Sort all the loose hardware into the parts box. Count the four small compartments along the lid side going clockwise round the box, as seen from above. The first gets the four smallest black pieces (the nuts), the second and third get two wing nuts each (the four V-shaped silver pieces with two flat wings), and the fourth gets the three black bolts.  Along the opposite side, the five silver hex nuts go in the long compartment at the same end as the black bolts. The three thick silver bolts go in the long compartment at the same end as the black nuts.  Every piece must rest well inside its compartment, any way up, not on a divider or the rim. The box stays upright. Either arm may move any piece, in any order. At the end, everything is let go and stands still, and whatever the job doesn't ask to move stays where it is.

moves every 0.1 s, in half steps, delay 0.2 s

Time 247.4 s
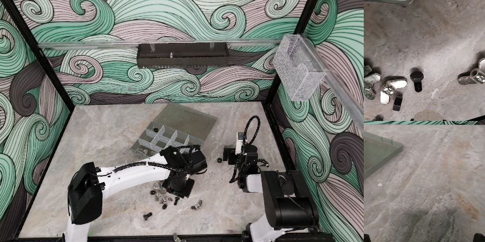C550 R559700381499543590600498503093 L492699327502600503591499459023

L492484594515510489490
L493484597515510489490
L493490597515508491490
L491496596514508493490
L492502594513508494490
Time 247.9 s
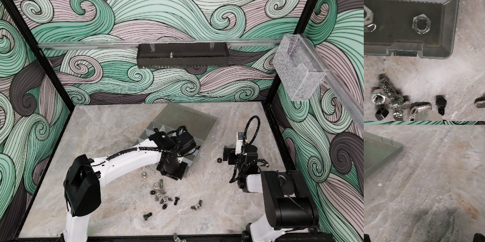C550 R559700381499543590600498503093 L487696343508599509590496458023

L492506594512508496490
L494508588511508494490
L495510582511508494490
L496520568509508495490
L502526559509508493490
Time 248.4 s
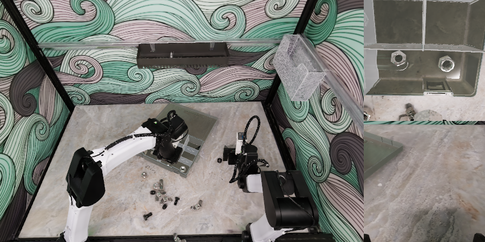C550 R559700381499543590600498503093 L484695360511598514590496456023

L505544541503506497490
L507560526497506501490
L506574513493504506490
L504576506491504507490
L502564505491502505490
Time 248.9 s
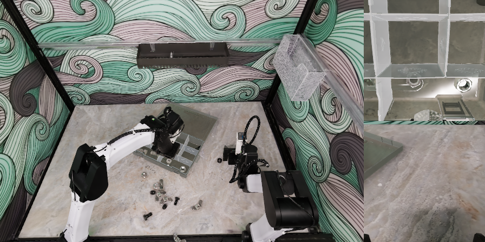C550 R559700381499543590600498503093 L482700367511598516589497454023

L502554505494502504490
L502538505
L502536505497502501490
L502534505496502500490
L500540504495502502490
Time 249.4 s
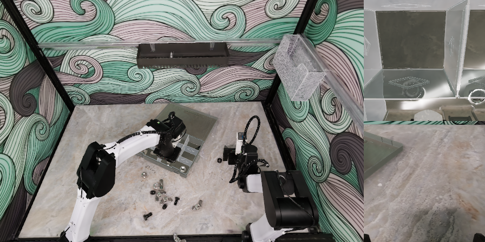C550 R559700381499543590600498503093 L482708367507599511589498454023

L500544504494502504490
L500542504494502504490
L500536504
L501524507
L503516508
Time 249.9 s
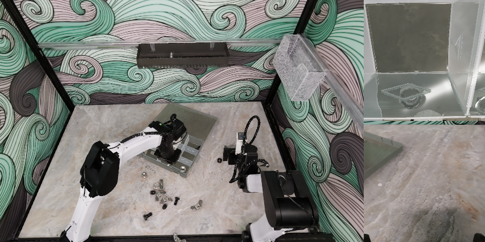C550 R559700381499543590600498503093 L481712366505600508589499454023

L503516508
L503516508
L503516508
L503516508
L503514508500500500514
L502508505500500500506
L500502504501500498505
hold
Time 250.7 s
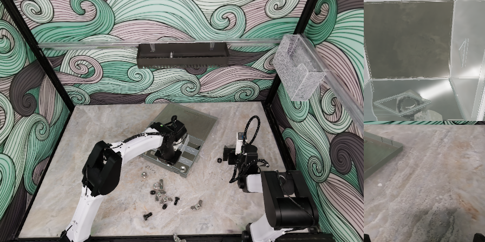C550 R559700381499543590600498503093 L482714367505600507588499453028

hold
hold
L500502496
L500502496
hold
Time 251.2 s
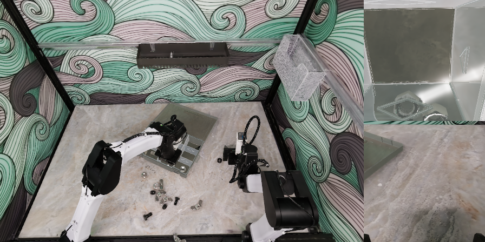C550 R559700381499543590600498503093 L482715368506600508588498453029

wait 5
R508498486488502504500 L500470500504500495500
R516494472476504505500 L503440503510500491500
R518490466471504508500 L505420504513500488500
R521488463464504509500 L513394501516506487500
R520504452454504512500 L517376494515512489500
R514518450454504514500 L516386493512512492500
R514520439447504513500 L530412469509518495512
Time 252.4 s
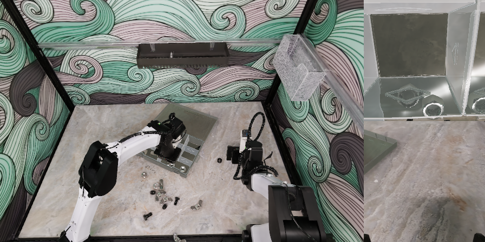C550 R562696378500552585600500500093 L482709368508599511588498453029

R516518429442506515500 L539438442505522498512
R521510422438508516500 L546460424502526501507
R522504418438508516500 L546472419502526501500
R519506411434510514500 L540482421502524501500
R517510405431510515500 L535486424502522501500
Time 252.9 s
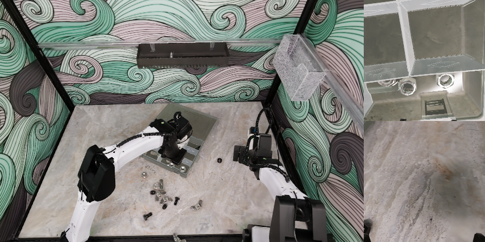C550 R568695371501573568600505493093 L489701361510599511582498442041

R516516401429510515500 L540484428504522500500
R517518399428510514500 L546480430505522498500
R516514396428510512500 L549480433506522496500
R518508397429510510500 L546482434506522496500
R521502396428510507500 L544488434503522497500
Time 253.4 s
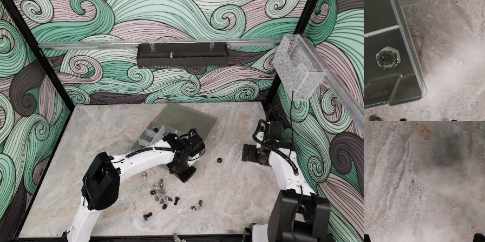C550 R575692361501591541598507482093 L497705345507600506572499430041

R522500392426510507500 L542492433503522497500
R511502409442506505500 L531490456503516497500
R500504426459502505500 L529494460503514499500
R493504443472498504500 L526498463503514499500
R494502457479498504500 L528502462501514498500
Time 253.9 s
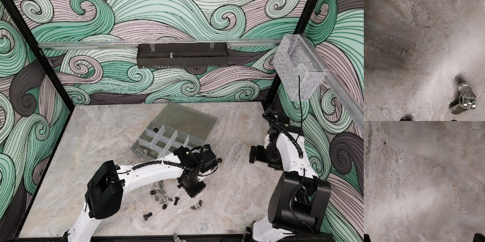C550 R580692351500599511596504473093 L505706332508600505561499421041

R495502464481498503500 L523502470500512500500
R496502468484498502500 L521504474500510500500
R496500472486498503500 L521504480500508500500
R497500480490498503500 L521500480501508498500
R498500488493500501500 L523496479501508498500
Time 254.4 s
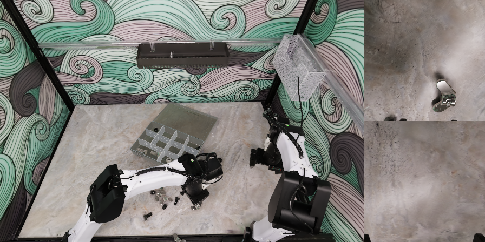C550 R579692347499600505596503473093 L508707326508600504556500417041

R499502493 L525494482502508496500
L524496484502506496500
L521496485501506498500
L523496486501506498500
L519494490
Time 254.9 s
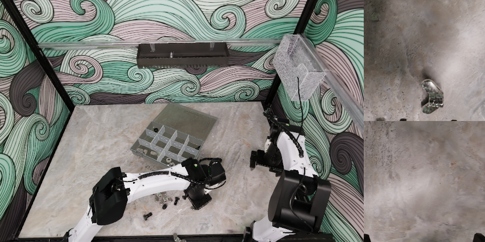C550 R579692345498600501596502473093 L510709322507600504552500415041

L516492493
L510490496
L510490497
L510490497
L510490497
L510492497
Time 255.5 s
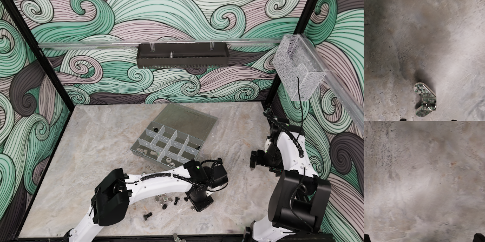C550 R579692345498600501596502473093 L511709321507600504551500414041

L505496498
hold
hold
hold
hold
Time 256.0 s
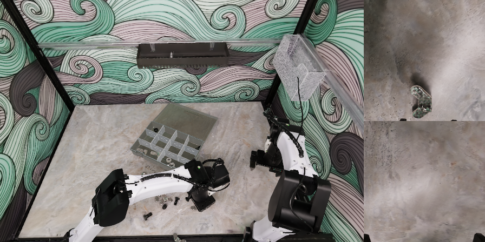C550 R579692345498600501596502473093 L513708321509600504550499414041

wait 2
L494518498498500504500
L491538496496498509500
L487554495495498513500
L483562493494498515500
L485550494495498511500
L489536495496498509500
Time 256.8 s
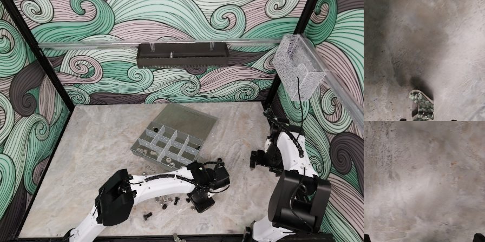C550 R579692345498600501596502473093 L512713321504600503550500414041

L491522496498498506500
L493516497
L494508498
L494506498
L494506498
